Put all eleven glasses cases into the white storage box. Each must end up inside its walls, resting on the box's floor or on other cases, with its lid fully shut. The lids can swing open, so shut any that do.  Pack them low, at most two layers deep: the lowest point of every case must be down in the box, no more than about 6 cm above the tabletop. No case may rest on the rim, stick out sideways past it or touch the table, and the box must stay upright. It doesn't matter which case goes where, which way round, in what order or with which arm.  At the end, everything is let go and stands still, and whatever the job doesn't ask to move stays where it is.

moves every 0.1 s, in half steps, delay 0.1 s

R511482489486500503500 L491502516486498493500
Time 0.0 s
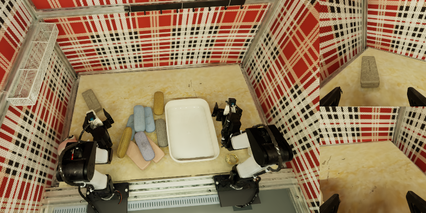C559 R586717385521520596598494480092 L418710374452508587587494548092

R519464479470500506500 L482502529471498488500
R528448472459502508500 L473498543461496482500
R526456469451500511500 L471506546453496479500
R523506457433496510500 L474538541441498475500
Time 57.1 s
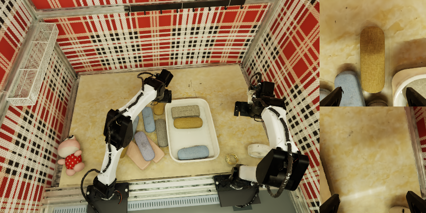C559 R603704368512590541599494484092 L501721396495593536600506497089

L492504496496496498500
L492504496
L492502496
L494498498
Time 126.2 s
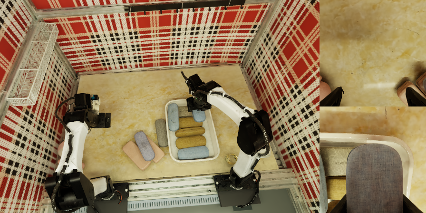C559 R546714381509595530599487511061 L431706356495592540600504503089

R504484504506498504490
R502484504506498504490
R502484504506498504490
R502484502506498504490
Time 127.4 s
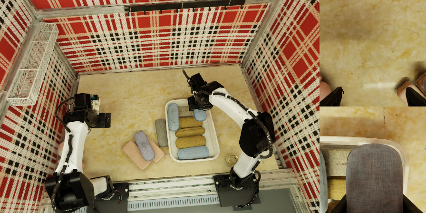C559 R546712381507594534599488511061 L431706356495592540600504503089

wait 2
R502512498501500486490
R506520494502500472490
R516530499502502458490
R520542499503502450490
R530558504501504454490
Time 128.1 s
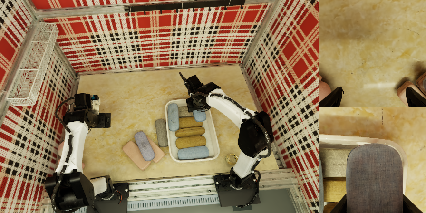C559 R546714381515592536597479513061 L431706356495592540600504503089

R536564506502506460490
R536558506504506472490
R530550506503504480490
R522530507505502488490
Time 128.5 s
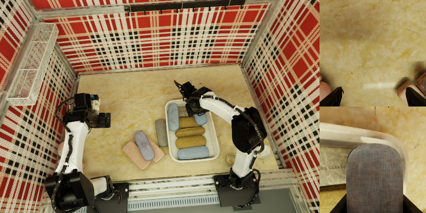C559 R549723380530589535592464513061 L431706356495592540600504503089

R518518509505502490490
R514512509502502492514
R514508507502502492508
R514506505500502492507
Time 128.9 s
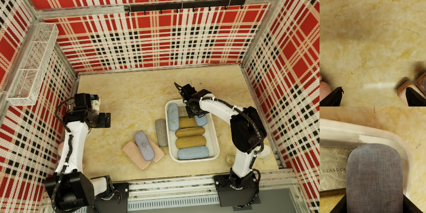C559 R550725381530588536592463512066 L431706356495592540600504503089

R512508503501502490500
R512508501499502490500
R512508499498502492500
R510508499496500492500
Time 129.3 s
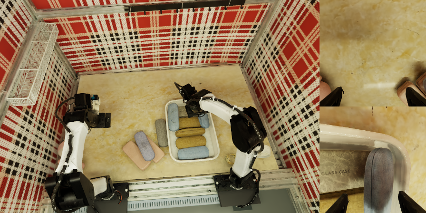C559 R550725382531587537592462511069 L431706356495592540600504503089

R498482496496500494500
R488454495
R475426491500498500500
R465414484
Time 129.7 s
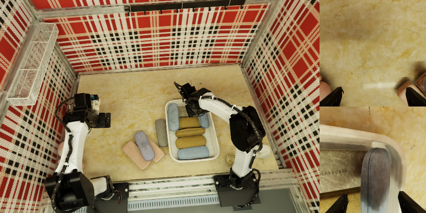C559 R550723382534587537591460511069 L431706356495592540600504503089

R454426463500496504500
R449430449498494506500
R443440443497494510504
R439444440499494514500
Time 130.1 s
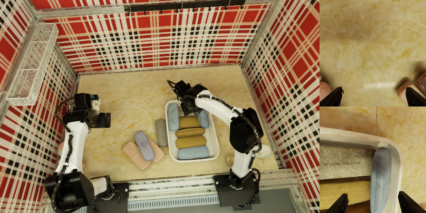C559 R543715379532587538590460515070 L431706356495592540600504503089

R433448438501494516505
R430454436501494520500
R426460436501494520500
R426464436501496522500
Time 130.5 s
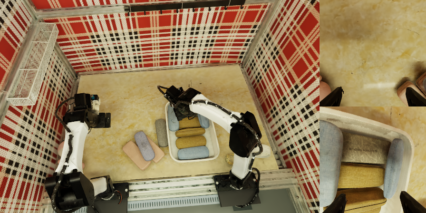C559 R533711371528588539590462521074 L431706356495592540600504503089

R425466438501496522505
R425468438501496524505
R425468440501494524505
R425470438501494524500
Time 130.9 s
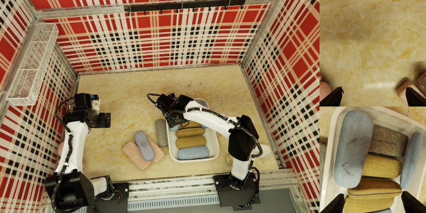C559 R522710362521589541591467525079 L431706356495592540600504503089

R421470439499494524500
R419470439499494524500
R419472441499496524505
R421482439497496522505
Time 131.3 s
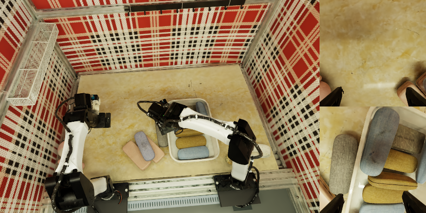C559 R511708353512590542591473530082 L431706356495592540600504503089

R422490437495494518505
R421494439493494518500
R421496439493494518500
R422496437493494518500
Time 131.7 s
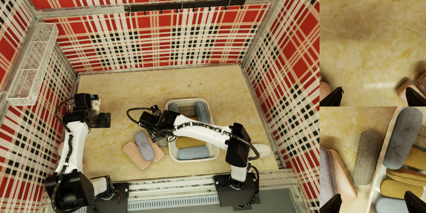C559 R500707344504590543591479535087 L431706356495592540600504503089

R422496437493494518505
R420498437493494518505
R441498454493496514500
R446502461493496514500
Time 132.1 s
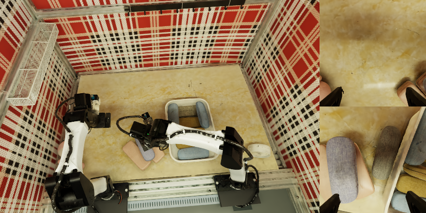C559 R490708335498591542590484540091 L431706356495592540600504503089

R450504465493498514500
R448506463493496514500
R454504467493498514500
R461508476493498512500
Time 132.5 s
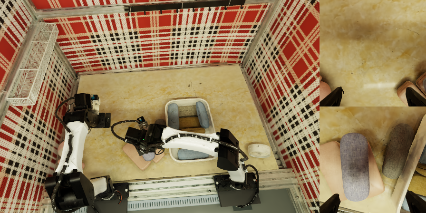C559 R485710331495591541590486542091 L431706356495592540600504503089

R469510488495500512500
R470514492495500510500
R474516493495500510500
R479520491494500506500
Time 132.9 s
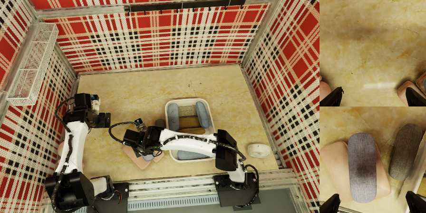C559 R482711330492591541590489543091 L431706356495592540600504503089

R483524489494498506500
R485524489494498504500
R487522489494498504500
R487516489494498504500
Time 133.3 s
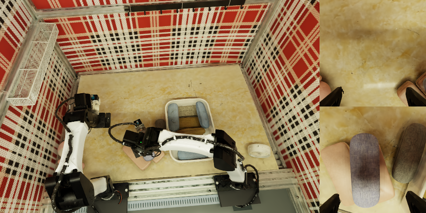C559 R480714331491591540590490543091 L431706356495592540600504503089

R489512489494498504500
R491510489494500504500
R493510490
R493510488
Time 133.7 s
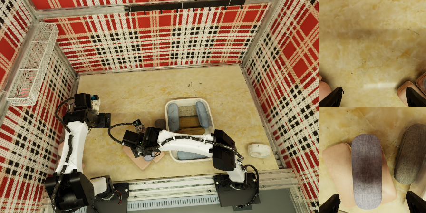C559 R479714331490591540590491543092 L431706356495592540600504503089

R495508490
R496506494
R498502496
hold
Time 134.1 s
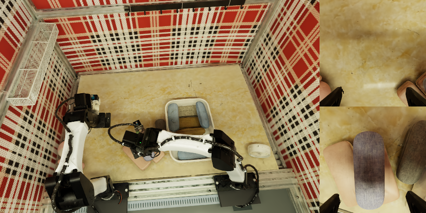C559 R479716330489592538590492543092 L431706356495592540600504503089

hold
hold
R485518517502500500495
R472538534502500498495
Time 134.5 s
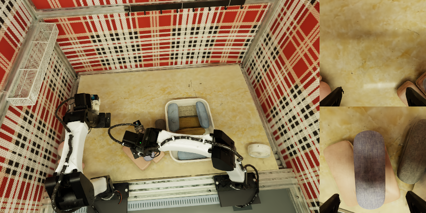C559 R479716330489592538590493543091 L431706356495592540600504503089

R470538536
R474546533
R481544525504498506500
R485538513504498508500
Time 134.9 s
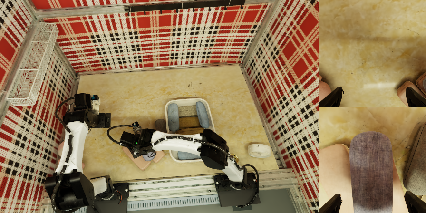C559 R476725332492592537590490542087 L431706356495592540600504503089

R496542502
R496524502502498504487
R494508504502498504487
R492496508502498504493
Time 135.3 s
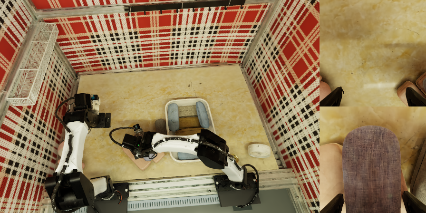C559 R476732333491592538590491542078 L431706356495592540600504503089

R494494506
R496494504
R498496504
R498496504502498500489
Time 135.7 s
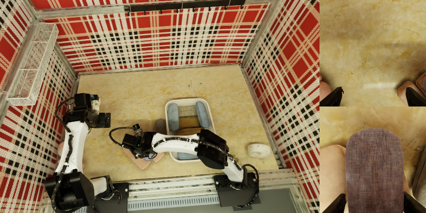C559 R476732333490592538590492542075 L431706356495592540600504503089

R498496504502498500489
R498496502502498500493
R498496502
R498496502
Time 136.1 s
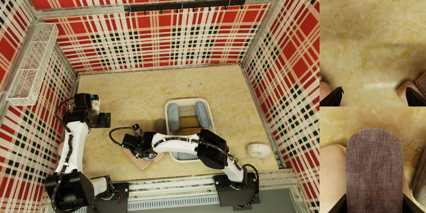C559 R476732333490592538590492543064 L431706356495592540600504503089

R498496502
R498492502500500502460
R498490502500502502460
R498460502500502502460
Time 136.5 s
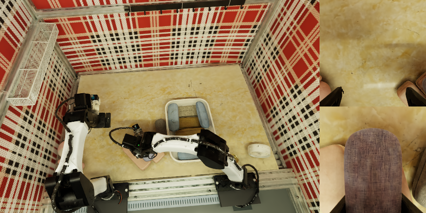C559 R476732333490592538590492544061 L431706356495592540600504503089

R498432502500500502460
R498422502500500502460
R502428500
R510450499
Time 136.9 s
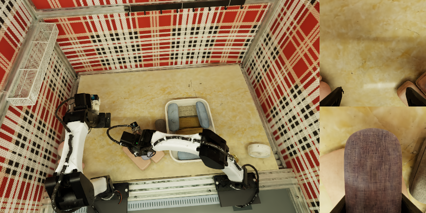C559 R474725333489592538590493544061 L431706356495592540600504503089

R512464497
R510470499
R506470500
R502470500
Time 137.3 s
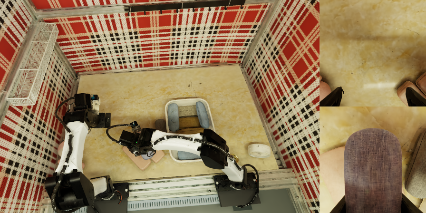C559 R475724333491592538589491544061 L431706356495592540600504503089

R500470502
R500470502
R498472502502502506490
R498478502
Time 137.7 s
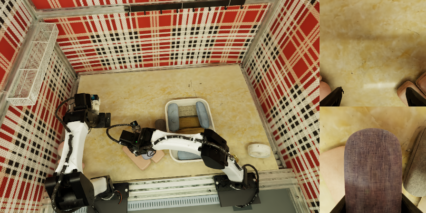C559 R475722333491592538589491544061 L431706356495592540600504503089

R498488502
hold
R502504500
R502506500
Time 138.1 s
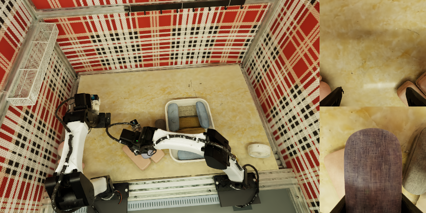C559 R475720333489592538590493544061 L431706356495592540600504503089

R502506500
R502506500
R502504500
R502506500
R502504500
R502504500
R502506500
R526492502502504498490
R552480503504510498490
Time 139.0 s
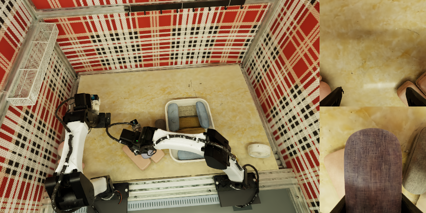C559 R475720333489592538590493543061 L431706356495592540600504503089

R574466506506514498490
R578452511508516502490
R579452513510518503490
R584464511508518500490
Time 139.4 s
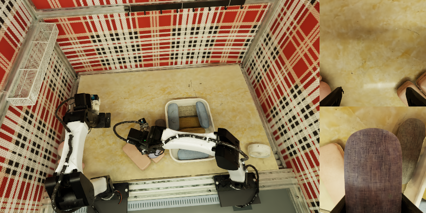C559 R485715333492591540592492538061 L431706356495592540600504503089

R586476511508518496490
R588484509508518496490
R590488511508518496490
R592490509508518496490
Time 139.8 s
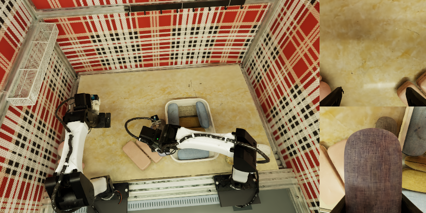C559 R499711334495590543595492529061 L431706356495592540600504503089

R590492511508518496490
R584496511508518496490
R562500510508514496490
R552502509506512494490
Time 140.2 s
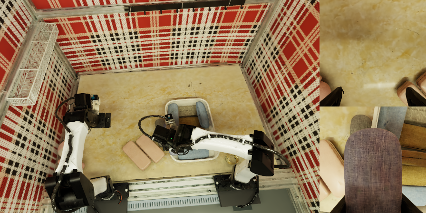C559 R512709335498589546597491521061 L431706356495592540600504503089

R546502507506510494490
R548504507506510494490
R546502507506508494490
R536502506504506496490
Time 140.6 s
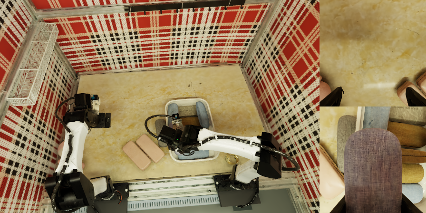C559 R518709335501588547598490516061 L431706356495592540600504503089

R528506506504506500490
R522514505502506502490
R518516505502506508490
R512516507503504512490
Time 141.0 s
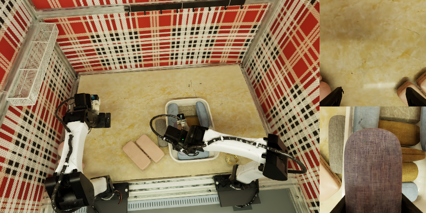C559 R523709335502588548599491513061 L431706356495592540600504503089

R508514504501504514490
R500510502501502512490
R492506502500500508490
R490506501
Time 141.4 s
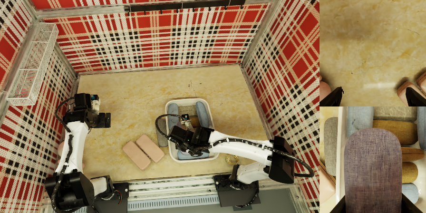C559 R526711336499587549599495510061 L431706356495592540600504503089

R490506501
R494506500
R494508500
R496508500
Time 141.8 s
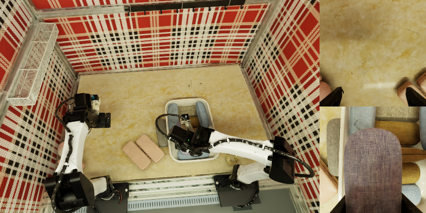C559 R525711336498587549599497510061 L431706356495592540600504503089

R498508500
R500506500
R500504500
hold
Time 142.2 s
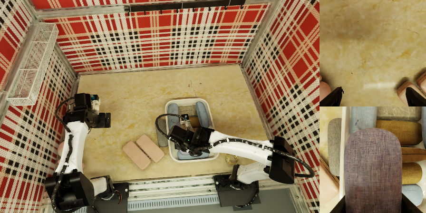C559 R525711336497587549599498510061 L431706356495592540600504503089

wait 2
R486512501499500514490
R474518504496500528490
R470524504496500540490
R462512504497500550490
R458516502501498550490
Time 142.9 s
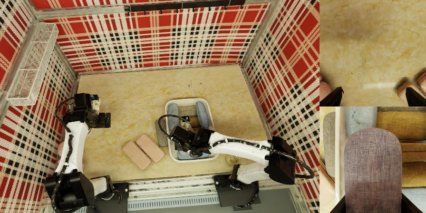C559 R525718336491588546599505509061 L431706356495592540600504503089

R454526501501498544490
R460524498502498532490
R466514496503498524490
R472498502505500520490
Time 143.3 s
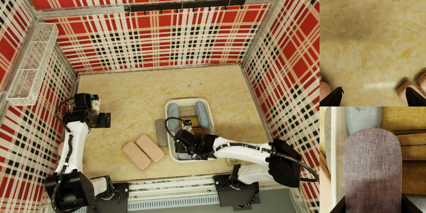C559 R524725335478587544598520509061 L431706356495592540600504503089

R482496503503500514490
R486496501501500512514
R486496497499498510508
R486496497500498508507
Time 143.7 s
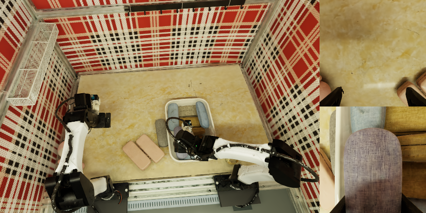C559 R522725335475585546597524509066 L431706356495592540600504503089

R488494497500498506500
R492496498
R494496498
R496498498
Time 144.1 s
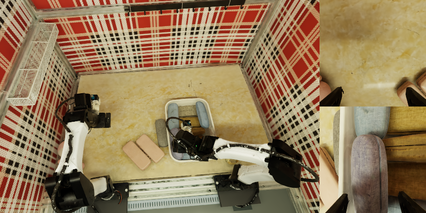C559 R521725335473585546596526510069 L431706356495592540600504503089

R506472498
R516446501
R514420497500498498500
R504404496500494498500
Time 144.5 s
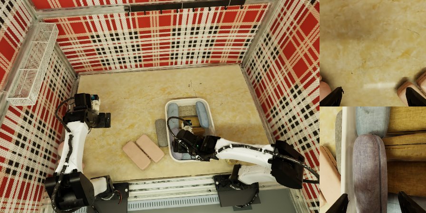C559 R522721335472584546596527510069 L431706356495592540600504503089

R487414481499484490487
R480434465497476482487
R467462450498468474481
R457486441498464470487
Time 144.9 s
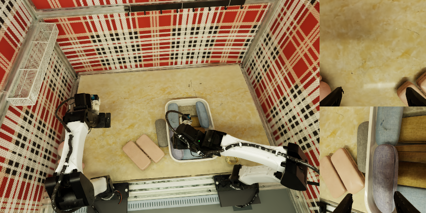C559 R517707333467583545595528516054 L431706356495592540600504503089

R453506443498462468483
R453508447500464468489
R449508451504464472487
R447510451506462474492
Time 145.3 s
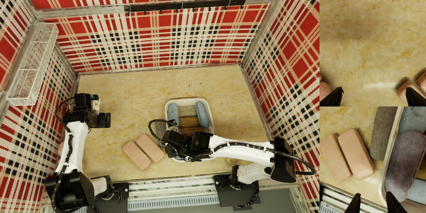C559 R507707324470588537593517534033 L431706356495592540600504503089

R449516453507464474492
R448522457507464474500
R448526459509466477500
R448530461511466477500
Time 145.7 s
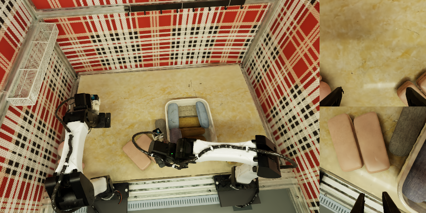C559 R496710315472591532586508551024 L431706356495592540600504503089

R469520476511476483500
R471518480511478485500
R475516485511480485500
R467516484511480487500
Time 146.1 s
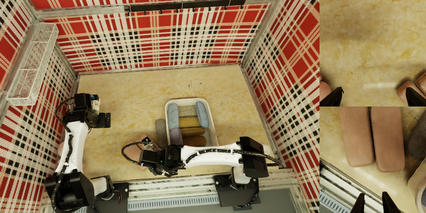C559 R490715309474592531579501562024 L431706356495592540600504503089

R479516487509484486500
R490518495509488488500
R494518502509492490500
R494520504506494492500
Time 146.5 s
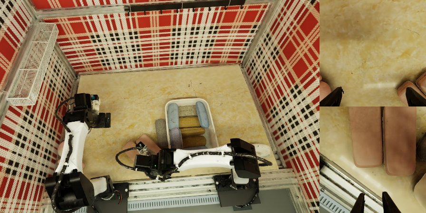C559 R486718306476592530574497567024 L431706356495592540600504503089

R492520504506494494500
R490520503506494496500
R492520502506494496500
R494526502506496494500
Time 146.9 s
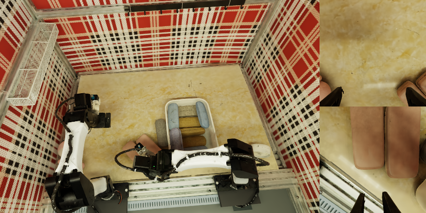C559 R485720306475592531573497568024 L431706356495592540600504503089

R498528500506496492500
R504526502507496490500
R506520502506496492500
R508516504504498492500
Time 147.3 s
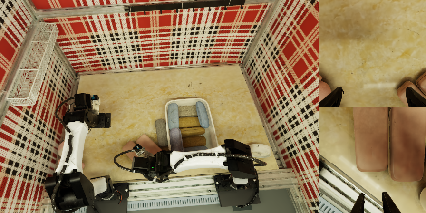C559 R483722306475592531572497569024 L431706356495592540600504503089

R508514504504498492500
R508512504504498492500
R508512504504498492500
R508512504504498492500
